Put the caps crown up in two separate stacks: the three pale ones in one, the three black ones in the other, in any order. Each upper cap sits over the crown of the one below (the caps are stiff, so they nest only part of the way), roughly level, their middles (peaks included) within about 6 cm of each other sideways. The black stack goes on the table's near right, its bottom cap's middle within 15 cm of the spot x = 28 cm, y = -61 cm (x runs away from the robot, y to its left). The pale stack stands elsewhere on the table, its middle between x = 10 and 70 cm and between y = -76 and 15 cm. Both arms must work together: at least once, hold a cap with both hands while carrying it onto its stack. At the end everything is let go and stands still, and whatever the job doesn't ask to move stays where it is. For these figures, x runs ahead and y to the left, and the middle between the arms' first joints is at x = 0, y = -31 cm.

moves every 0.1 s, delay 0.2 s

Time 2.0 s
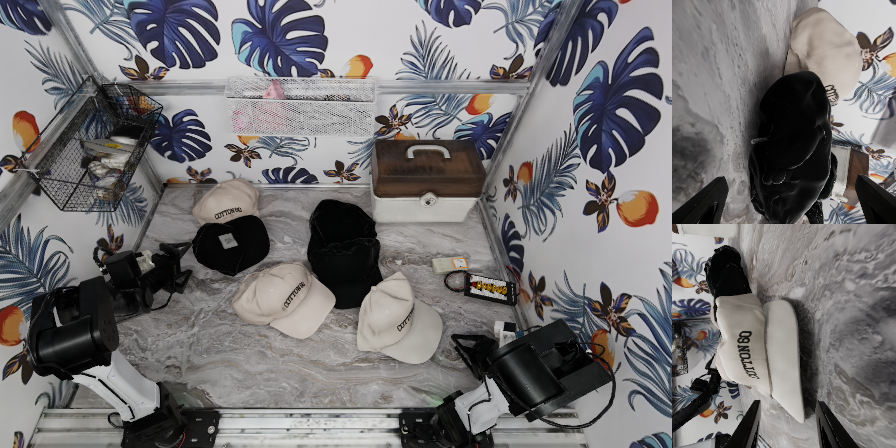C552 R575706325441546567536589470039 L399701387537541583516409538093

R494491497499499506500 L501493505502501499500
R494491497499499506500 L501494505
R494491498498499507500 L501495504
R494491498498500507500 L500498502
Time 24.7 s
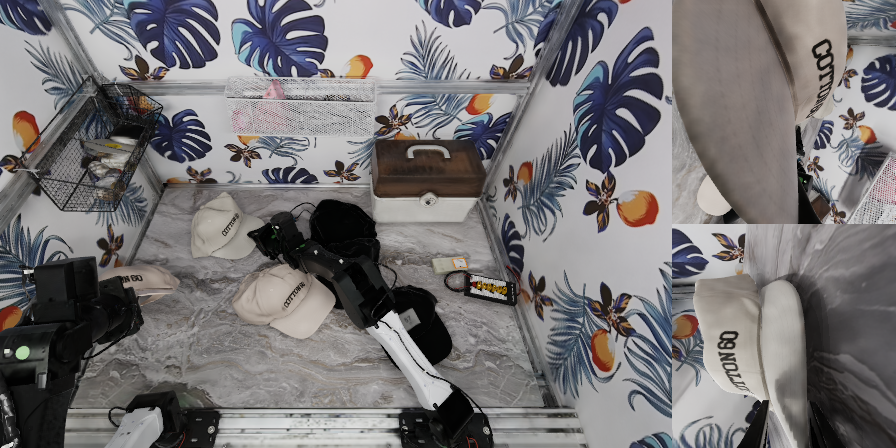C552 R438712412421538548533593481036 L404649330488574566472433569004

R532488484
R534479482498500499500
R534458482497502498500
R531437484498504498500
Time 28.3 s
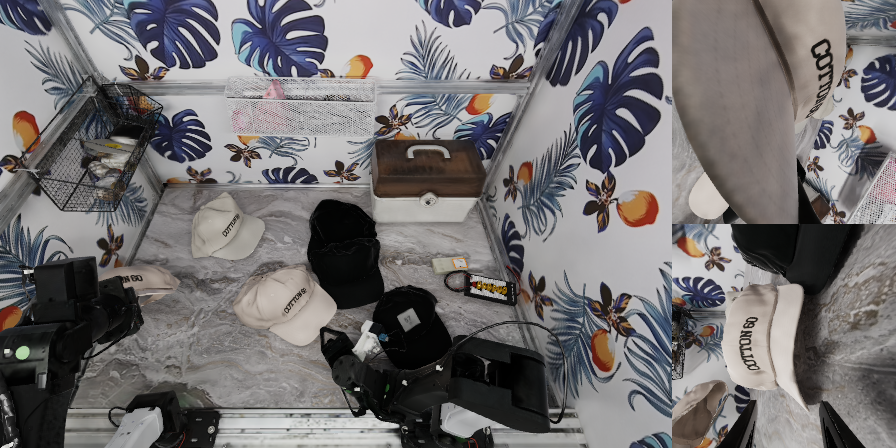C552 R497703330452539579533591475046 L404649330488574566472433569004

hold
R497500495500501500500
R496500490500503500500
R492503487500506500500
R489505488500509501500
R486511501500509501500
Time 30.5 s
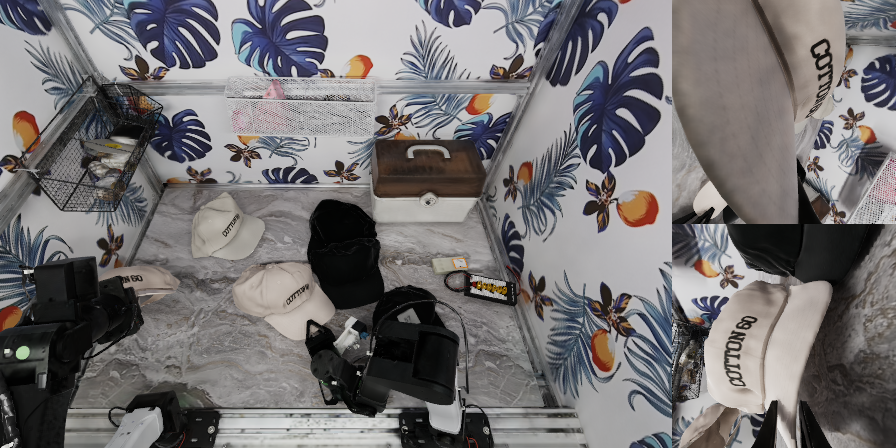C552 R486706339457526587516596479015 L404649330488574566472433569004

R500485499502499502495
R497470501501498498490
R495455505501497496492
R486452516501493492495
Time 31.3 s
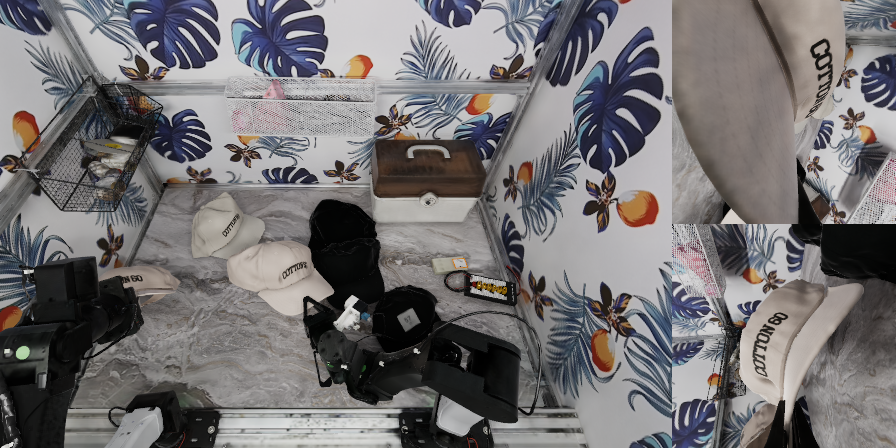C552 R483679348455515588507599487005 L404649330488574566472433569004

R445472550506474489496
R443480552506473489496
R443482553506472491496
R445485555506472492496
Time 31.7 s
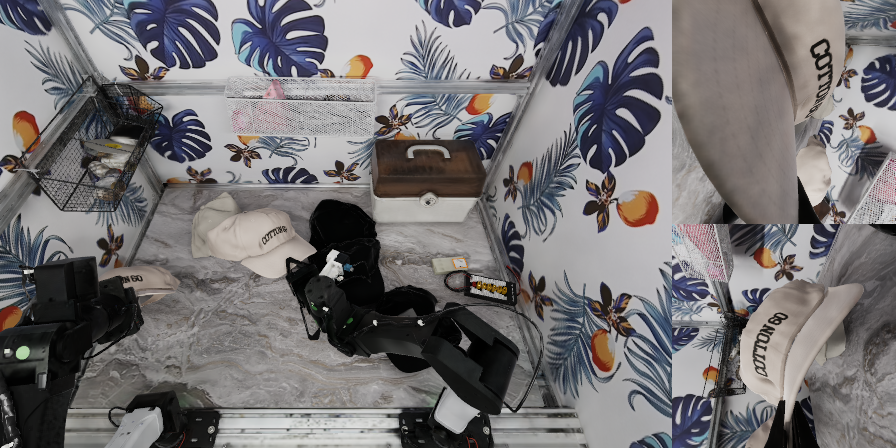C552 R471669368444517581518598492005 L404649330488574566472433569004

R446487557507473493496
R450493558507473493496
R452499557506474493496
R457504552505475494496
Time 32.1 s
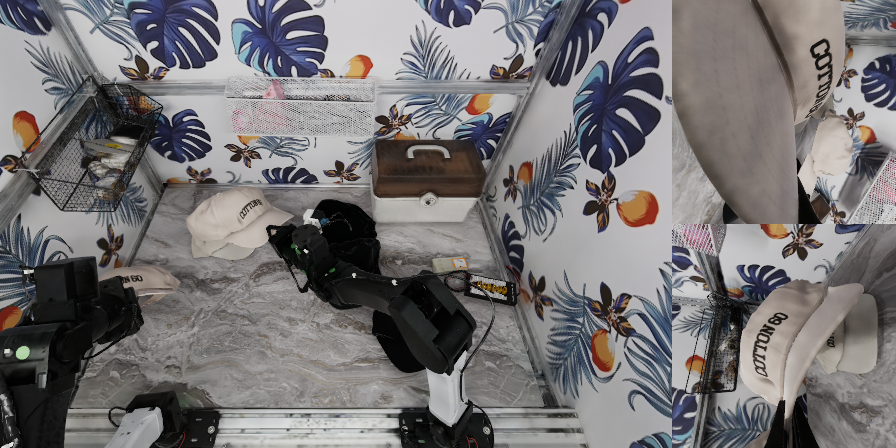C552 R458666391431519570527596500005 L404649330488574566472433569004

R461508548505476494496
R466513539504478494496
R471517534504480495496
R479519521503484496496
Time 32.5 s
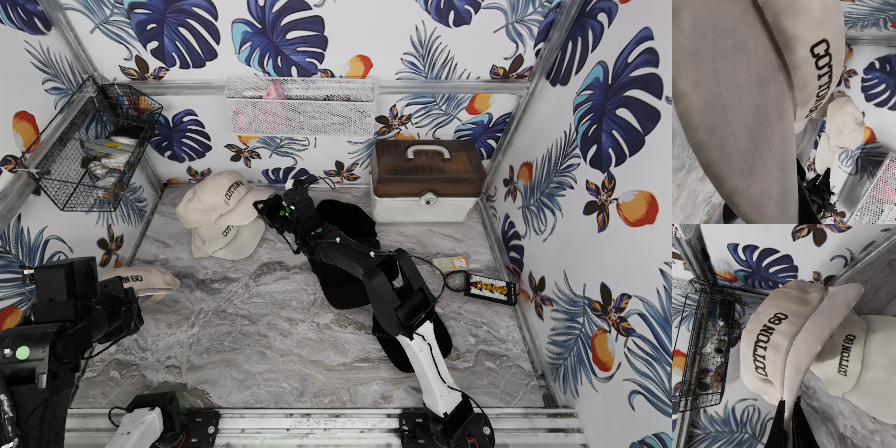C552 R447669411421522557532595508005 L404649330488574566472433569004

R485518512503487497496
R490511502502490498496
R492500499503492501496
R494492498504493502496
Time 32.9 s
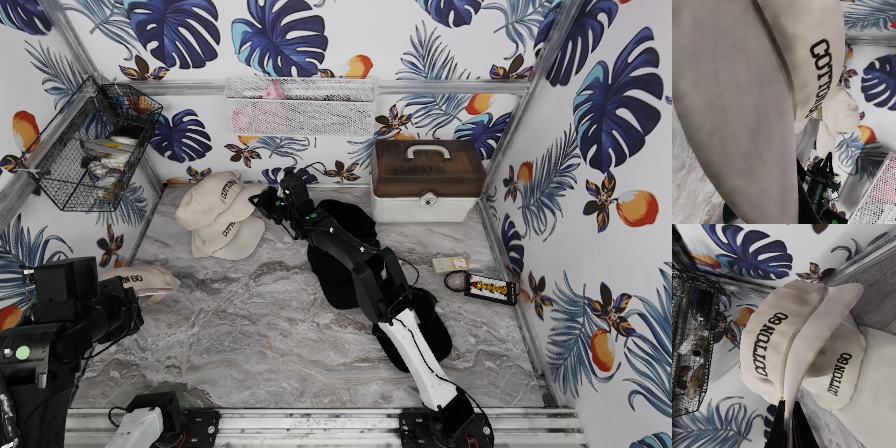C552 R443676418417526550535593510005 L404649330488574566472433569004

R495488499505494503496
R495488500505495504496
R496490500505495504496
R497492501505496503496
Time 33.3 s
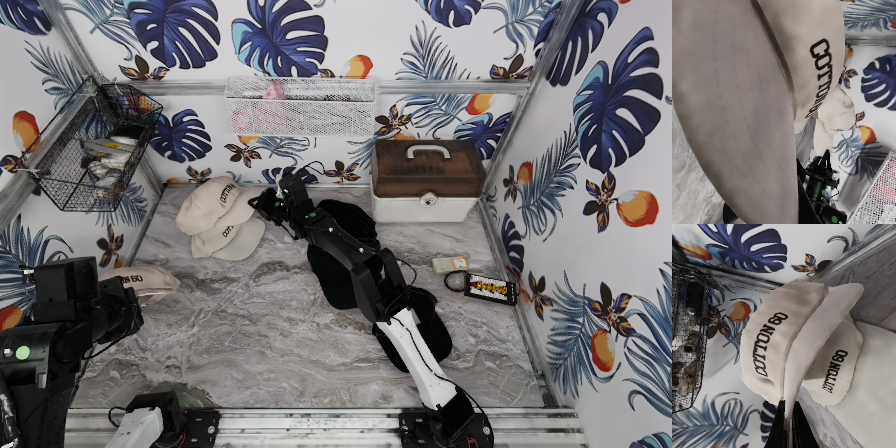C552 R442677417416528547536593510005 L404649330488574566472433569004

R498493502504498503496
R498493502504499502496
R499494501503500502496
R499495500
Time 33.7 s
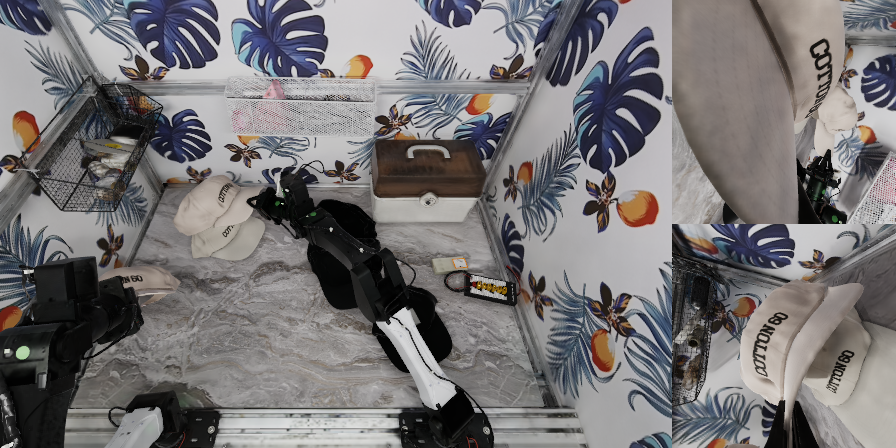C552 R441676417414525545534593514005 L404649330488574566472433569004

R499498500
hold
R500502499
R500503499
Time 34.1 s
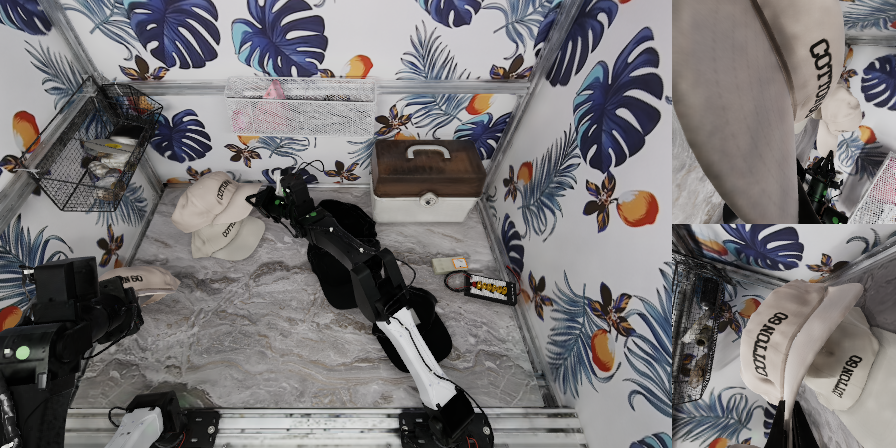C552 R441675418414522545532593516005 L404649330488574566472433569004

R500503499
R500503499
R500503499
R501503500
R501502500
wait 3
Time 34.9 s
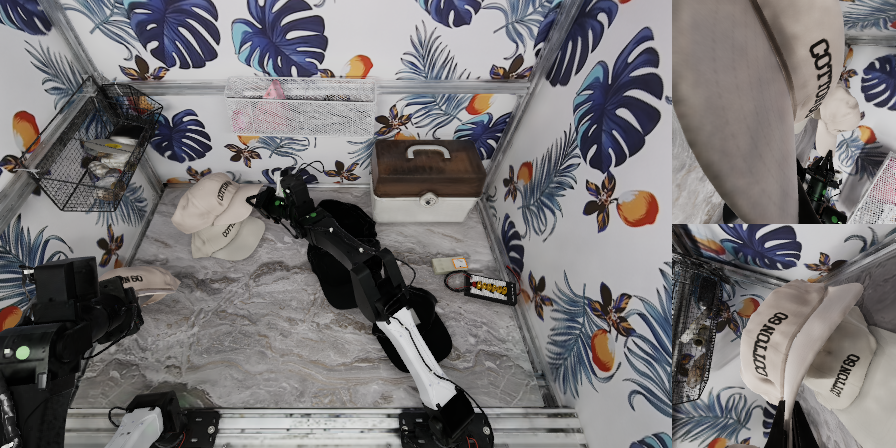C552 R441676418414523545533593516005 L404649330488574566472433569004

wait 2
R500499502499499502496
R500500504499498503496
R500507507498496505496
R500513510498495507496
R501526510498496506496
R501536506498497504496
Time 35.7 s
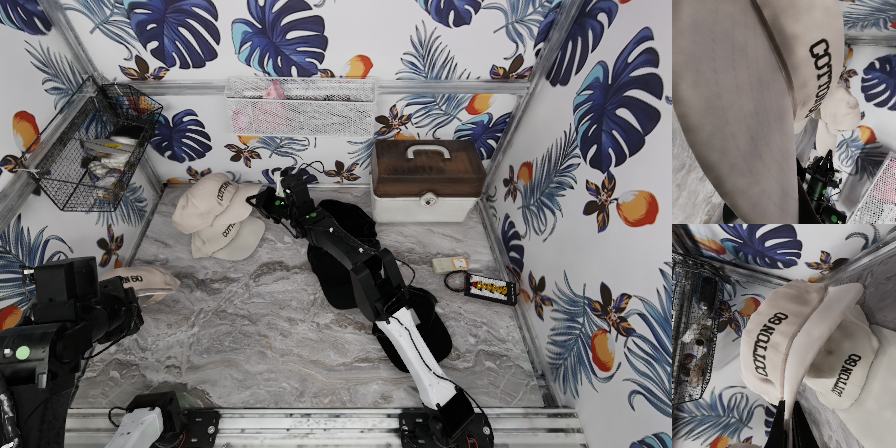C552 R441677419412521543530594515005 L404649330488574566472433569004

R499537502499498503496
R498538499500498503496
R498536500500498502496
R498533500
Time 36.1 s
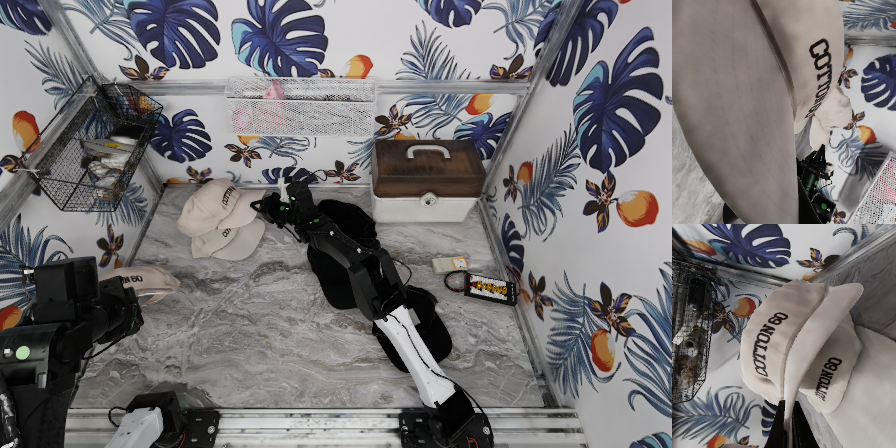C552 R442687420411519542527595514005 L404649330488574566472433569004

R498525500
R499519499
R499514499500498501514
R500513499500498501505
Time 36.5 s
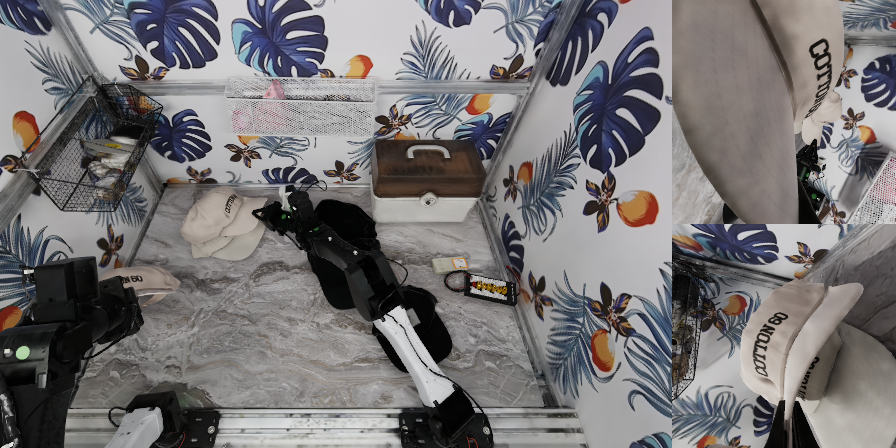C552 R441694420411519542527595514005 L404649330488574566472433569004

R500516499499499499517
R501522499497499498511
R507525496496499496519
R513525493495499495511
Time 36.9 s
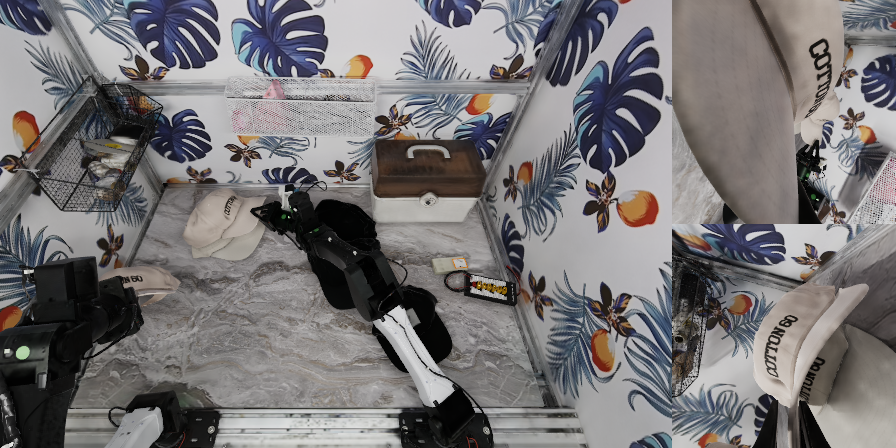C552 R441692420411516542525595517023 L404649330488574566472433569004

R524517488495499495507
R531492486497500497500
R531453482500502504500
R527427479502504509500
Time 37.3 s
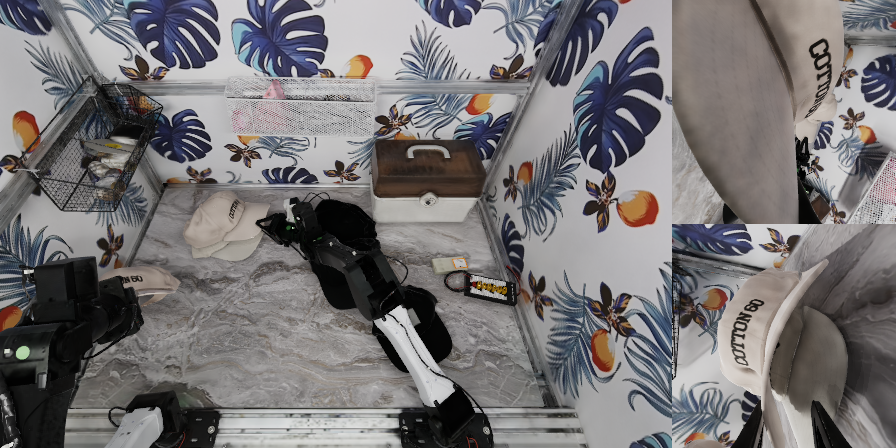C552 R447707415412528540533594506034 L404649330488574566472433569004

R516417471498508516505
R508419467494511521505
R502427464489514524506
R497433460486515526500
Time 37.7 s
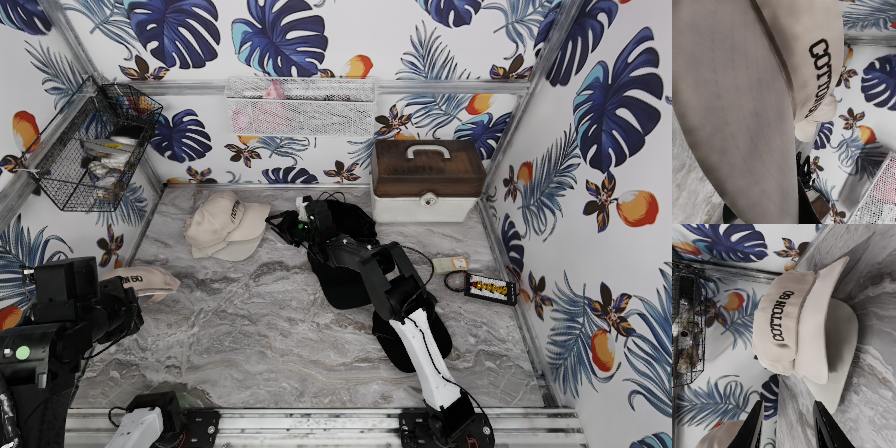C552 R456686407413519545523597502039 L404649330488574566472433569004

R495436464485514526505
R496436470485515527500
R498447484488513522500
R499461493490511517500
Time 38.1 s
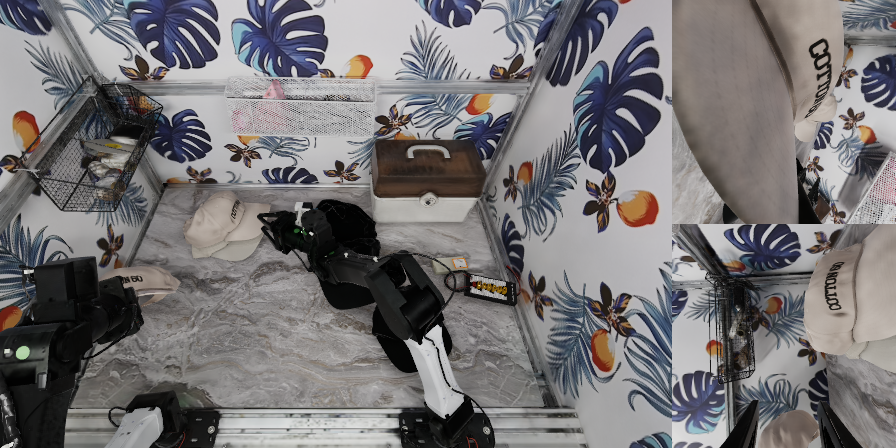C552 R452668393415505553499599488044 L404649330488574566472433569004

R501480500492508510500
R503492503494506505500
R503495502496504502500
R502495501498502501500
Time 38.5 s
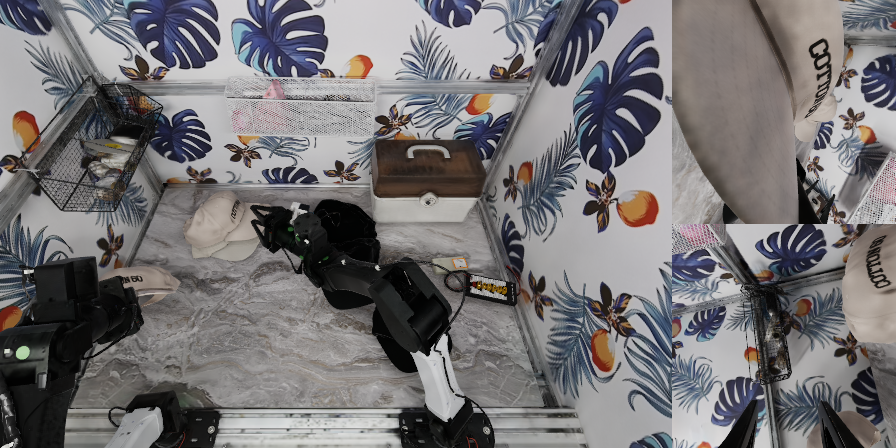C552 R451660391420498560484597482045 L404649330488574566472433569004

R501495500
R500495499
R500495499
R500496498
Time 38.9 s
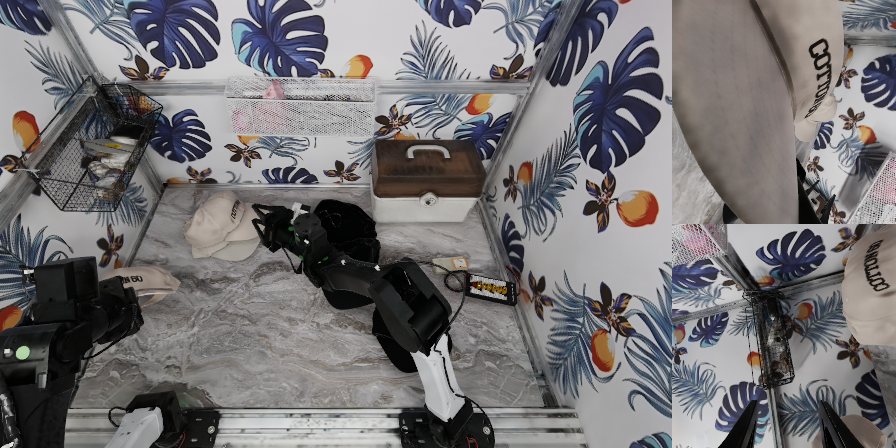C552 R452659392421498561483597481045 L404649330488574566472433569004

R499498499
hold
R499502500
hold
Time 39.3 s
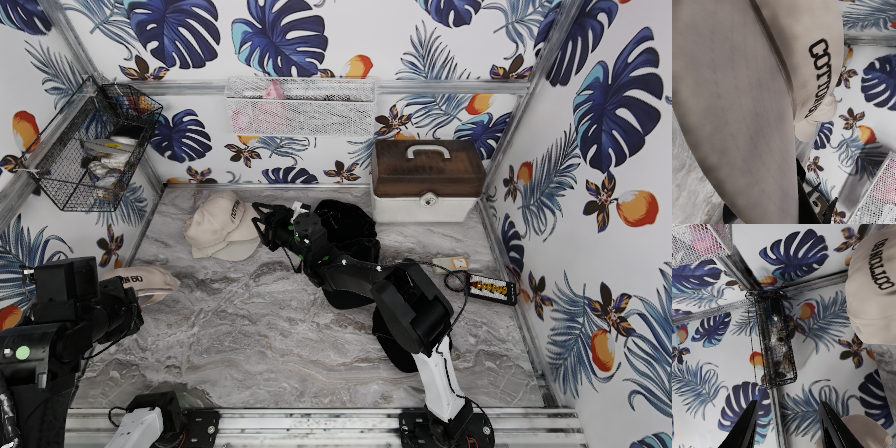C552 R452658391421498561483597481045 L404649330488574566472433569004

hold
hold
hold
L501501500503501501497
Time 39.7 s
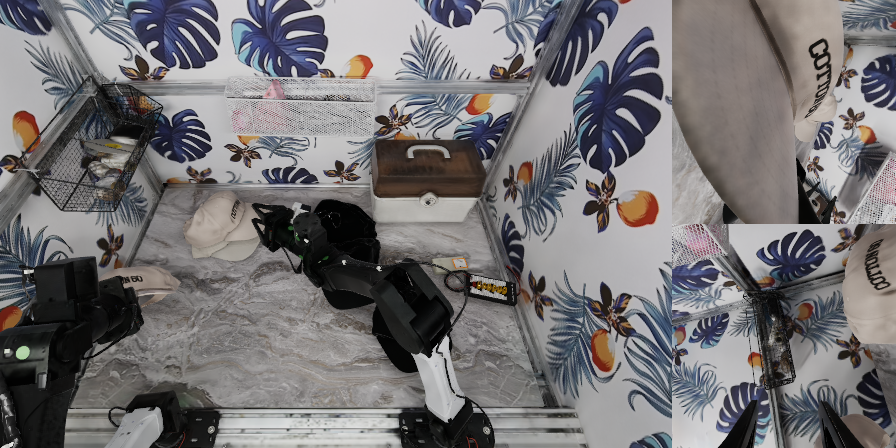C552 R452659391421499561483597481045 L404649330488574566472433569004

L502502501507501502497
L507512504515504505497
L512519508522506507497
L519523519527509508497
L521517530531508509497
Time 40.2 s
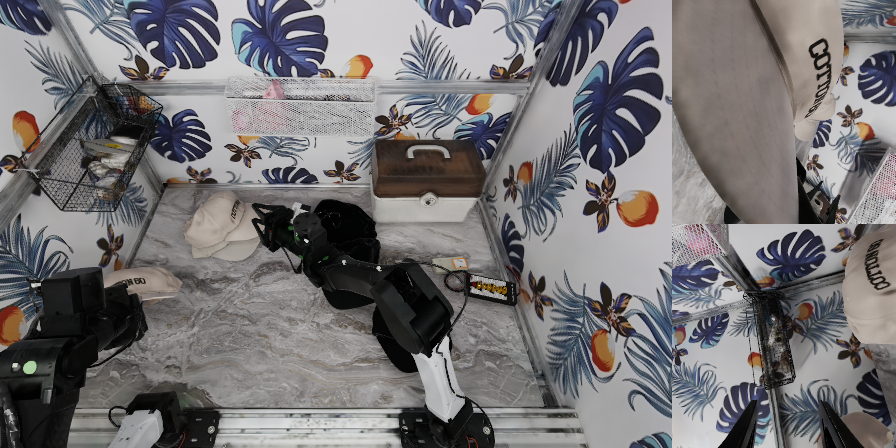C552 R452659391421499561483597481045 L407656329490568573479427565004

L522502547532504509497
L522488556532500507497
L520473563531494505497
L519468565530492505497
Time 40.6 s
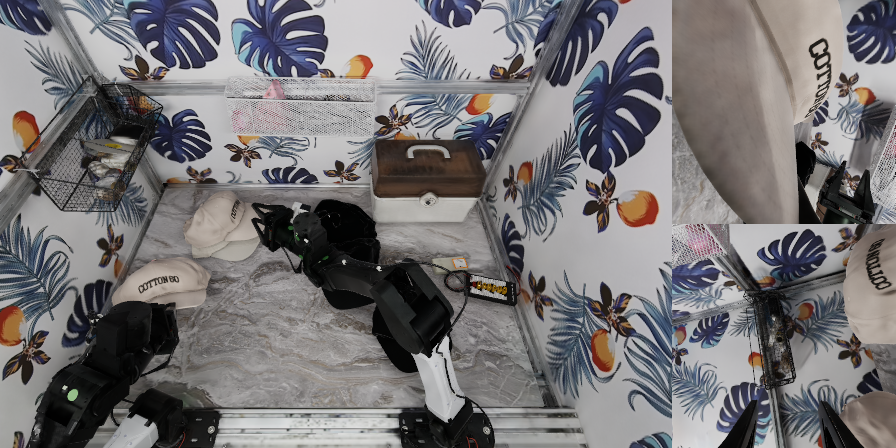C552 R452658391421498561483597481045 L417668338496550586496413550004

L520466565528492504497
L521464563528492504497
L521460562528492503497
L522458562528491503497
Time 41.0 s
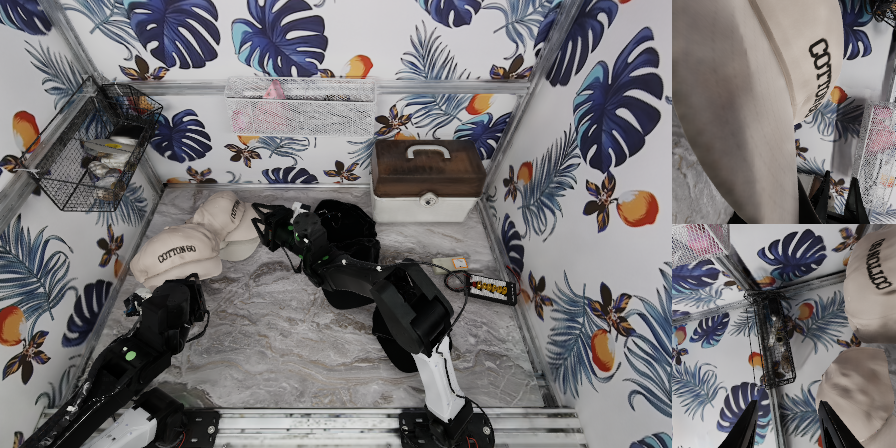C552 R452658391421498561483597481045 L423667357487533593500406534004

L521456561528491503497
L522452562528491503497
L519447550527493500497
L514450538524494500497
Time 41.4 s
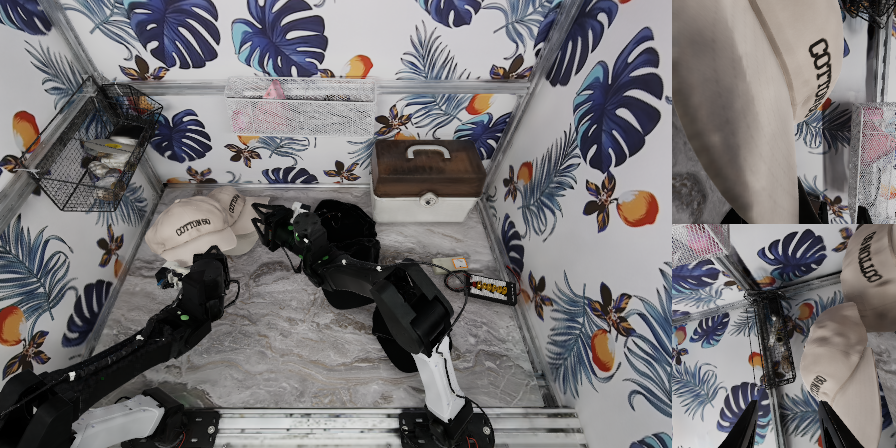C552 R452658391421498561483597481045 L430667377478518596507402520004

L507460519518496499497
L504470508512497499497
L503479503507499500497
L504484502505500500497
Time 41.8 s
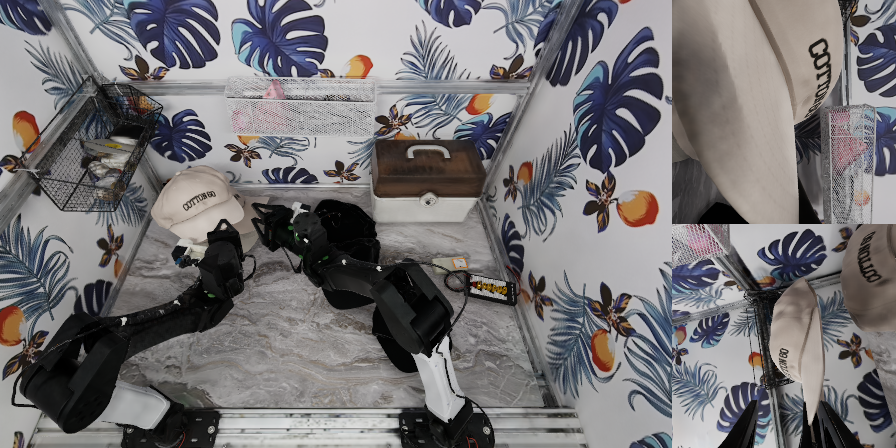C552 R452658391421498561483597481045 L433659386472502596506400504004

L505487503503501501497
L506489503503501501497
L506491502
L504496502
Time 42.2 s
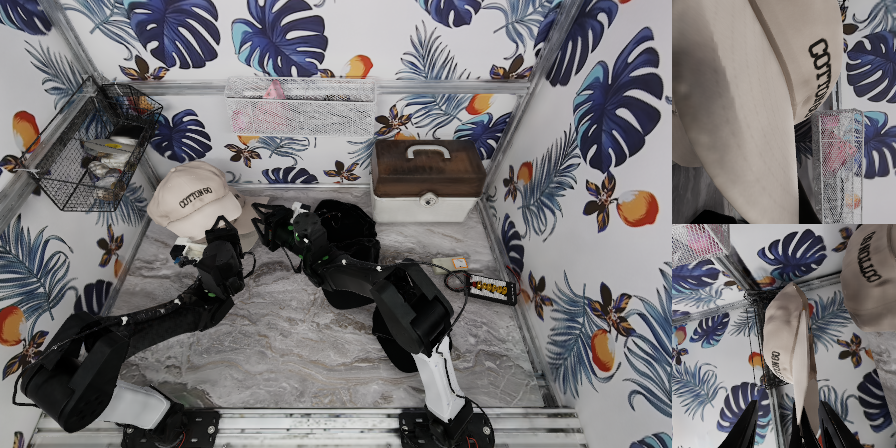C552 R452658391421498561483597481045 L433656387471499596506400501004

L502500501
L501502501
hold
hold
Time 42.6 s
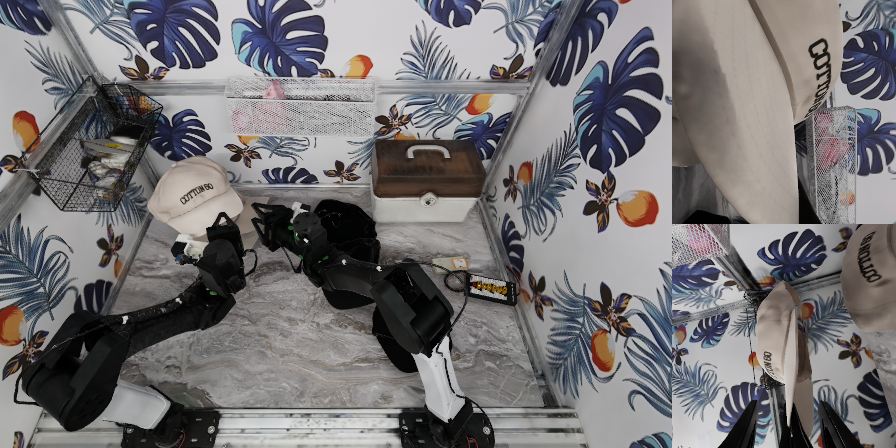C552 R452658391421498561483597481045 L434655387472498596507400500004

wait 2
R497499499501498499500
R493498498502496497500
R485497498503493494500
R478501498503491491500
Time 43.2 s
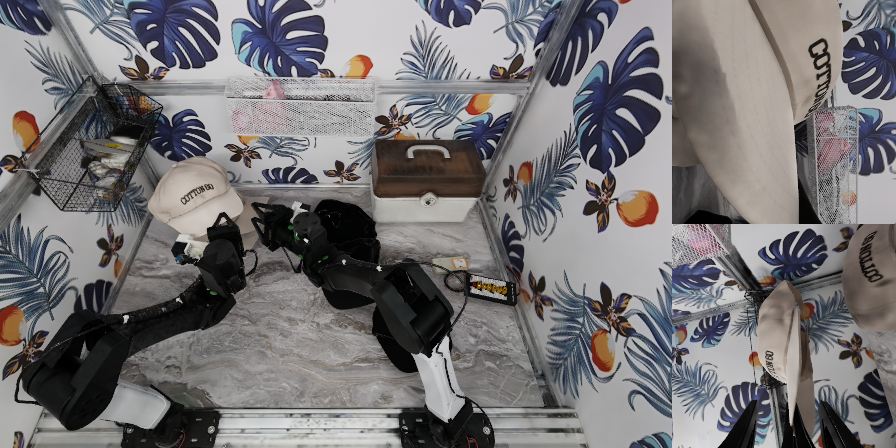C552 R452656391421497561483597482045 L434655387472498596507400500004

R471510503501492491500
R468521507498493491500
R472530508496495491500
R479531508495497492500
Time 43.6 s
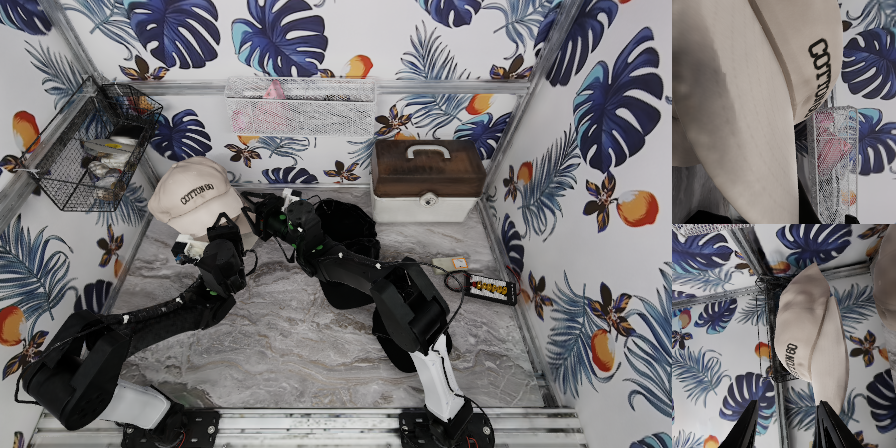C552 R444649393417493556485598489045 L434655387472498596507400500004

R488527504495498493484
R492528501495498493484
R495528500495498493490
R496524500496499495500
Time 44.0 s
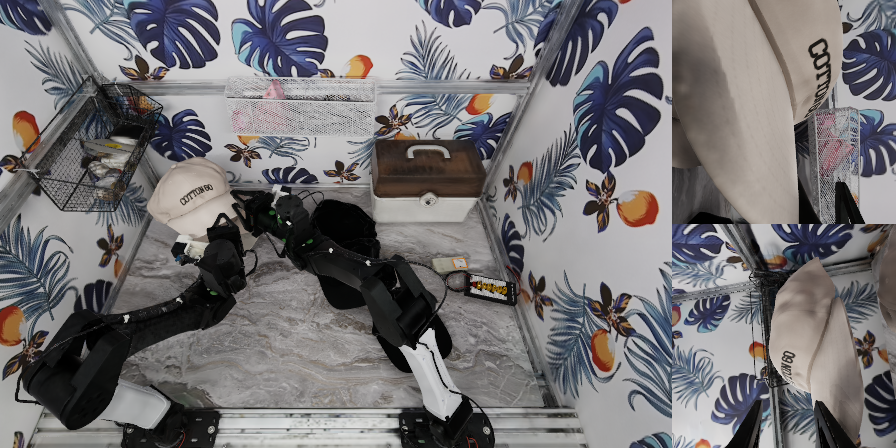C552 R440651395416496555488599488030 L433656387471499596507400501004

R497522500496499495500
R497521500496499495500
R497521500496499495484
R497521500496499496484
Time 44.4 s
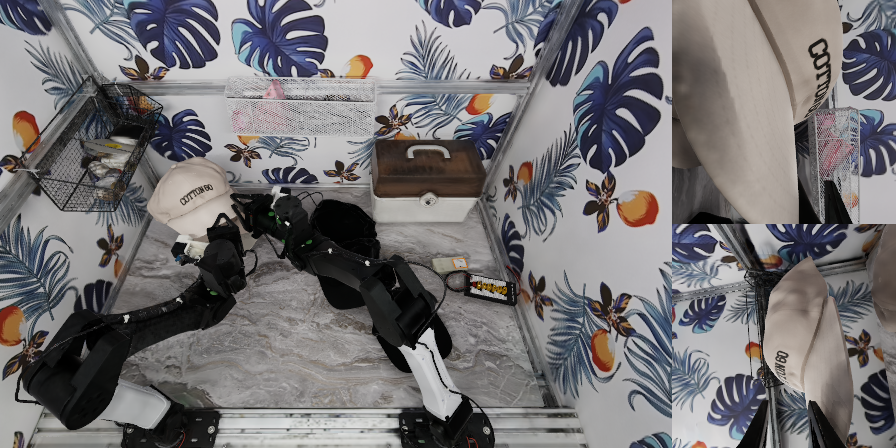C552 R440651395416497554488599488029 L433656387471499596507400501004

R498517500497499497491
R499511500498499498500 L500497500
R499510499498499498500 L500497500
R499510500 L500497500
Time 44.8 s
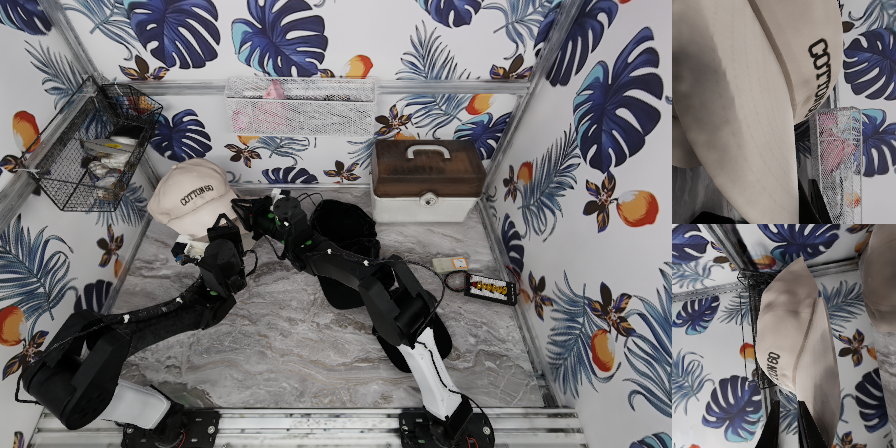C552 R439654395416499554490599486013 L434656387471499596508400502004

R499509499498499498495 L501496500
R499509500498500498495 L501496500
R500507500 L501496500
R500505500 L501496500
R500505500 L501496500
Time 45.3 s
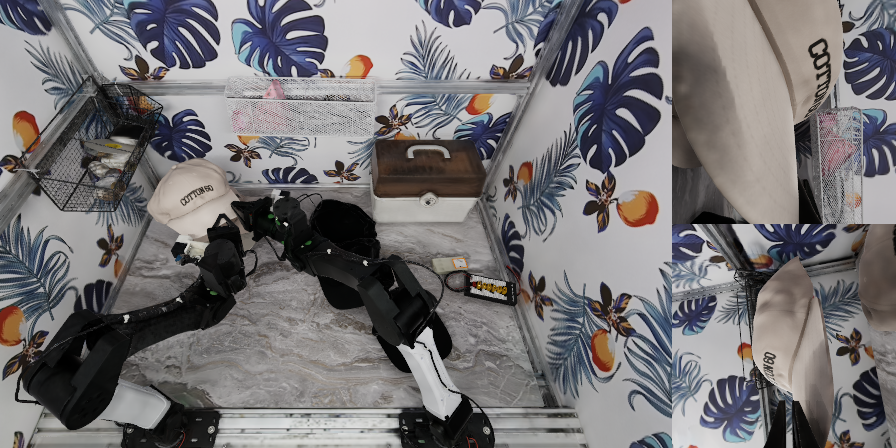C552 R439655395416500554491599485006 L433656387471499596508400502004

R500505500 L501496500
R500505500 L501497500
R500505500 L501497500
R500504500 L501497500
R500504500 L501497500
R500504500 L501497500
R499506504499500499500 L499498504
R498507509498499500500 L498500508500500499497
R494510520497498501500 L495503519499499500497
R492511529497497502500 L494505528498499501497
R491513535495497502500 L494504536498498501497
R491514535494496503500 L494506538498499501497
